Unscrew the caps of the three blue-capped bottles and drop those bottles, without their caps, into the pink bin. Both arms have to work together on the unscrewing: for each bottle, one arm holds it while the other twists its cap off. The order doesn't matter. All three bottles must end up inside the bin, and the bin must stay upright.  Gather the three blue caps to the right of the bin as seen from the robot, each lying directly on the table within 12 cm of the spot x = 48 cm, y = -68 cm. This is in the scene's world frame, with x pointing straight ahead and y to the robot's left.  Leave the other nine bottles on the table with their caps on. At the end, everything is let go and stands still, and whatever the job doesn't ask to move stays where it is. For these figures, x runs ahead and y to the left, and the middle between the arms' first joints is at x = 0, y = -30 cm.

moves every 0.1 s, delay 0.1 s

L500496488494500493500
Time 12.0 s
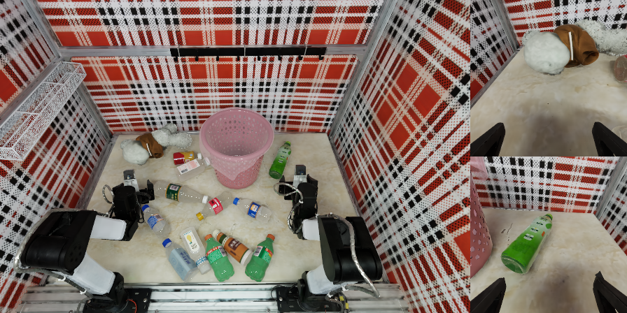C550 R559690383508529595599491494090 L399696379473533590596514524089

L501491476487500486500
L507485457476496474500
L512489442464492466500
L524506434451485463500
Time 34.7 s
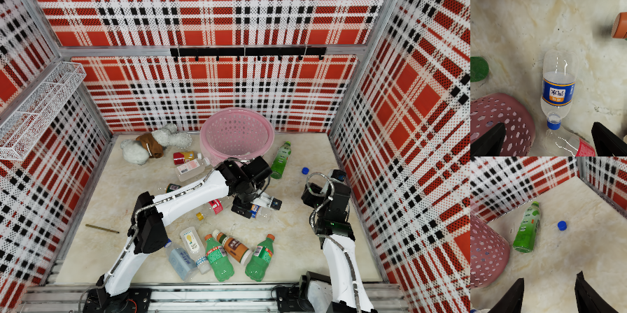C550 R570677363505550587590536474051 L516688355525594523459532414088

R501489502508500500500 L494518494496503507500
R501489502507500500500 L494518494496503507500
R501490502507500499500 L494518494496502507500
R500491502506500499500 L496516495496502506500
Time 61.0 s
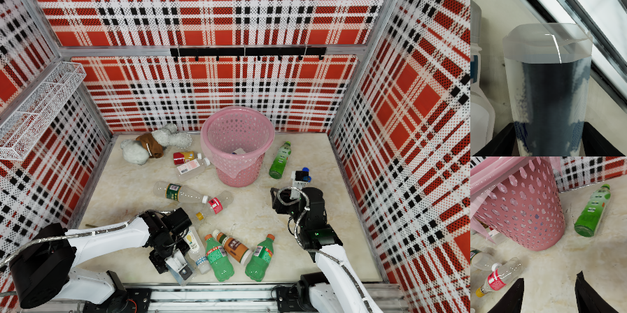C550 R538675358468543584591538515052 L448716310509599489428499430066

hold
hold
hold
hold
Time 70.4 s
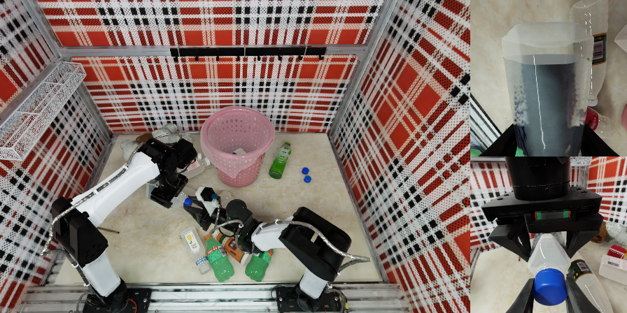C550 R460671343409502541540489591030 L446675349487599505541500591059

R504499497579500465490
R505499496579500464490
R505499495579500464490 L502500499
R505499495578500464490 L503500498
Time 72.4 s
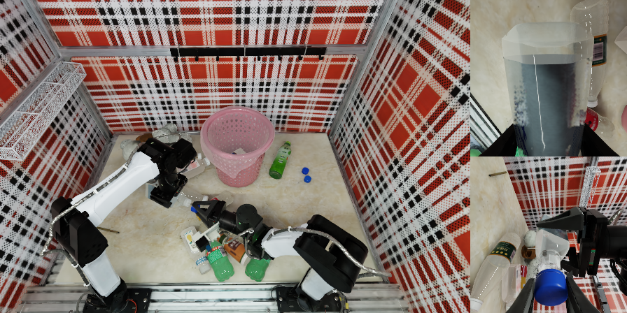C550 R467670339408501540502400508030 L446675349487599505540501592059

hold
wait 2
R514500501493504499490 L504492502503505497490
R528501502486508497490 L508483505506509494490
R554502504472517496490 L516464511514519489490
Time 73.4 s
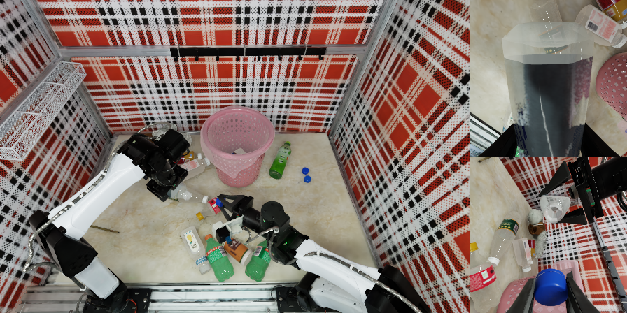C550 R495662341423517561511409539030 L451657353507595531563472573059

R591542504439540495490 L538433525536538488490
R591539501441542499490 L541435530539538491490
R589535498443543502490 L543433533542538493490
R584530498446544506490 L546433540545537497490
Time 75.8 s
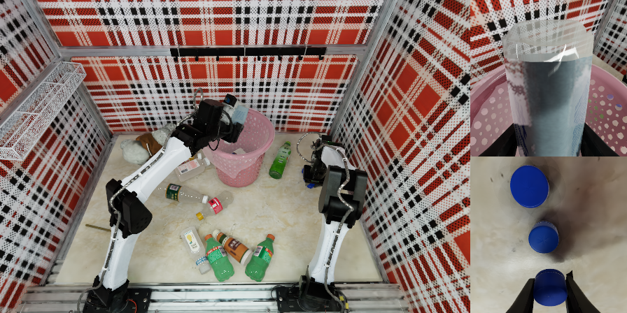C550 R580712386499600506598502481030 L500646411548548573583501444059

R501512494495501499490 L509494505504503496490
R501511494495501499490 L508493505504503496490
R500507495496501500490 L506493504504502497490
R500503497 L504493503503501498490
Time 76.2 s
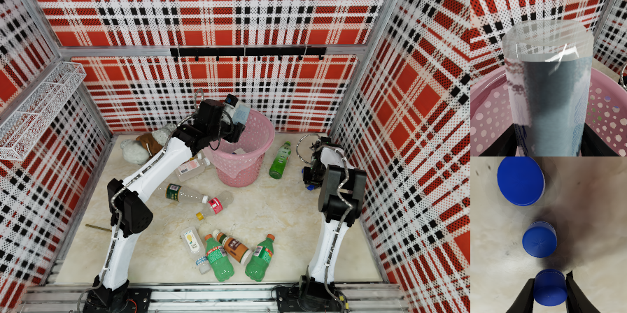C550 R580715385500600503598501481030 L502646411551546572582500442059

L501494502
L500496501
hold
hold
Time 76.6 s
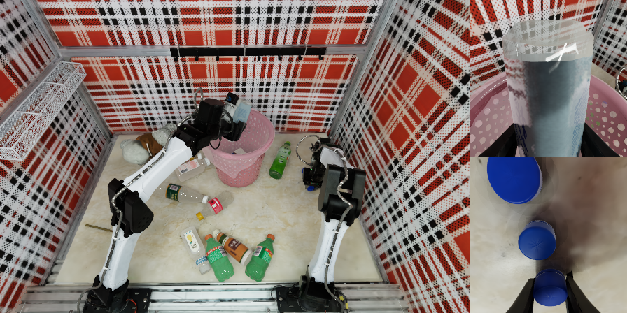C550 R580715385500600502598500480030 L503644412552543573581500442059

R500498501
R500498502
R500498502
R500498502 L499502500
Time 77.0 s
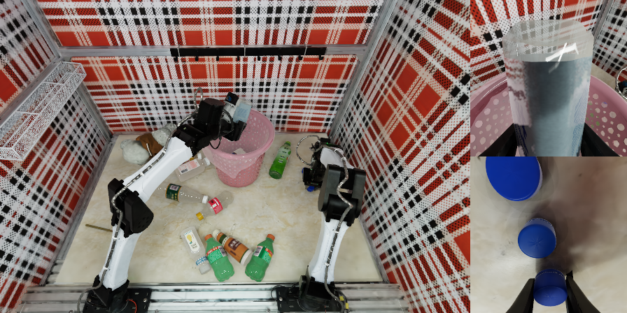C550 R580715385500600502598500480030 L503644412553543573581500442059

L499502500
L499502500
L499502500
L499503500
L499503500
L499503500
L499503500
L499503500
L500502500
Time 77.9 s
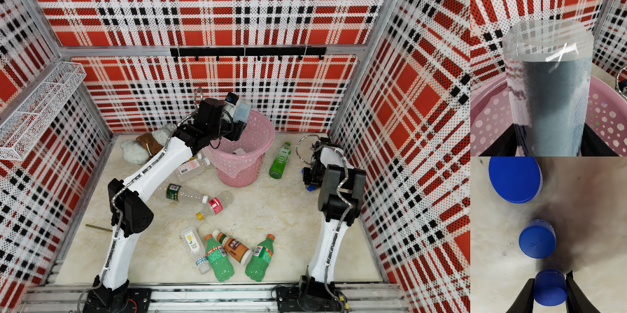C550 R580715385500600502598500480030 L503644412552544573581500442059

hold
hold
R500500500501500500525 L500500500500500500531
R500500500501500500525 L500500500500500500531
R500500500500500500522 L500500500500500500527
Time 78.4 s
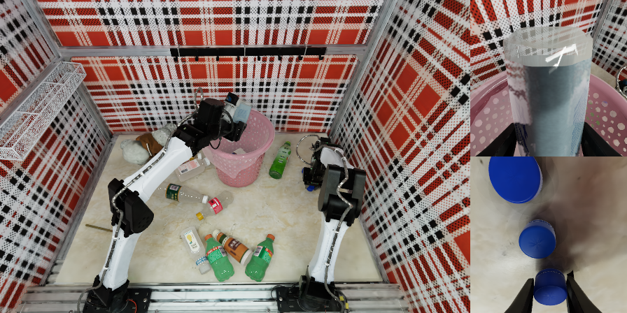C550 R580715385500600502598500480054 L503644412552544573581500442088

hold
hold
hold
R500490500 L491496488
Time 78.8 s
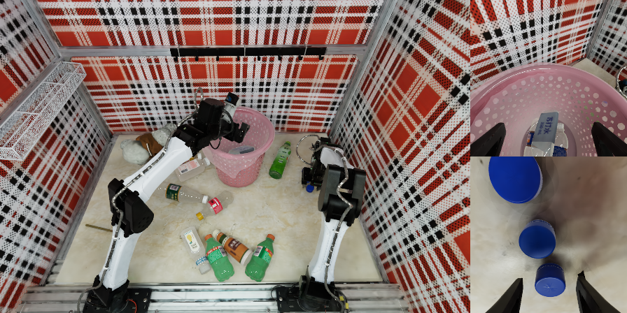C550 R580715385500600502598500480054 L503644412552544573581500442088

R500481499 L482492476
R500458497 L466486453
R500438494 L454463438504500496500
R500428486 L449449431508500493500
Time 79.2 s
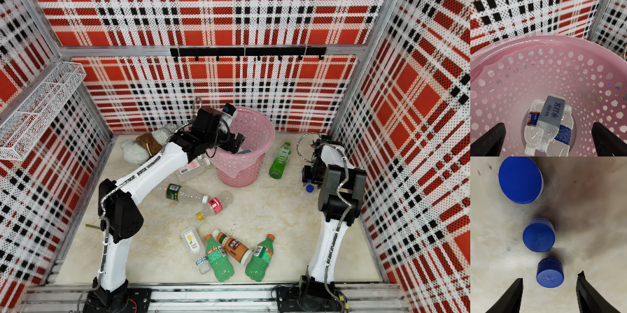C550 R581708386500600501598500480054 L494653400549555568581500442088

R499425476 L450447432511500492500
R498441473 L462462448509500493500
R497458475 L473481464506500495500
R499478482497499501500 L487492484503500497500
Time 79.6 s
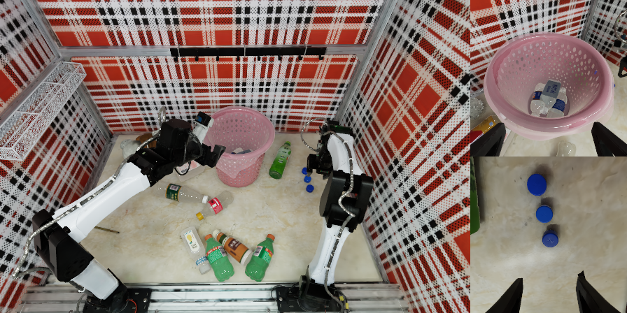C550 R580689383501600505598500480054 L480639380552545572581500441088

R500489486 L494499493
R500491491 L498497496
R501491494 L498496496
R501491495 L498496496
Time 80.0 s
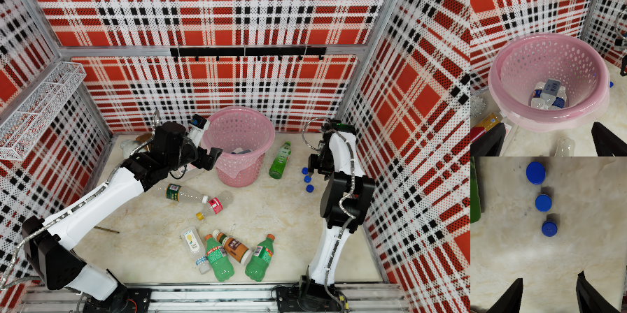C550 R580688380500600501598500480054 L479640379552546572581500441088

R501491496 L497496497
R501492497 L497495497
R500493498 L498492497502500498500
R500496499 L499492498
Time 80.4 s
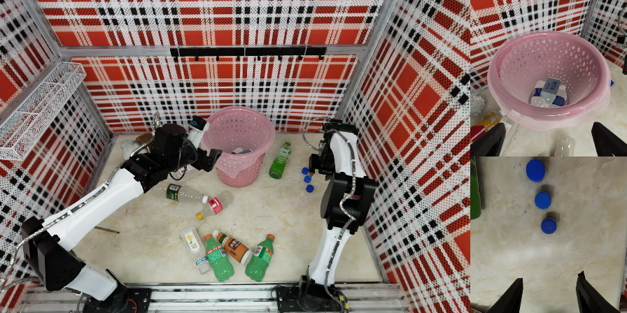C550 R580686379500600502598500481054 L479640379552545572581500441088

L500495499
hold
L501502500
L501503500
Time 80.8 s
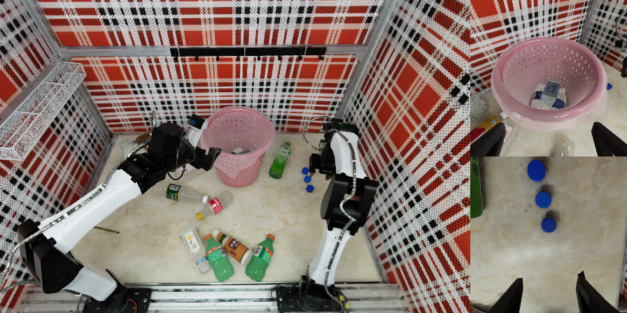C550 R580686379500600502598500481054 L479638378553543573581500441088

L501503500
L500503500
L500503500
L500503500
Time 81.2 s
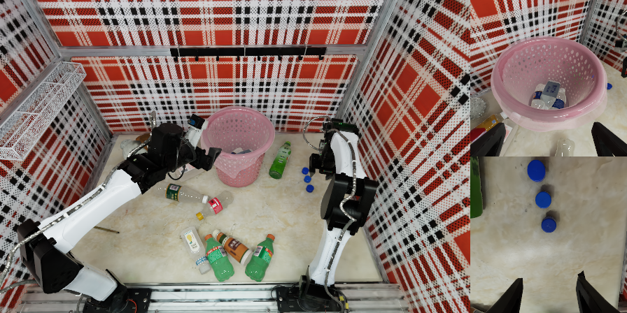C550 R580686379500600502598500481054 L479638378553543573581500441088

hold
hold
hold
hold
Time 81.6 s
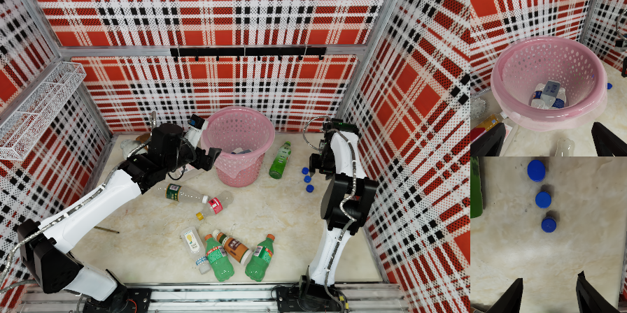C550 R580686379500600502598500481054 L479638378553544573581500441088

hold
hold
hold
hold
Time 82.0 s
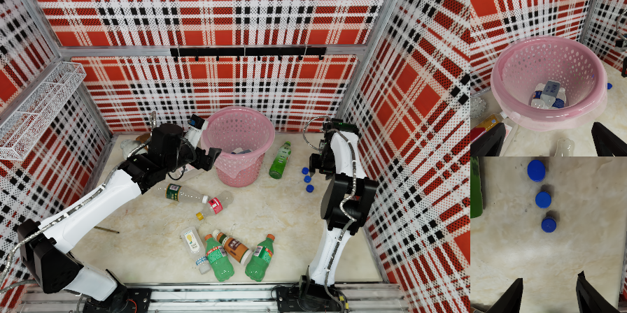C550 R580686379500600502598500481054 L479638378553544573581500441088

done
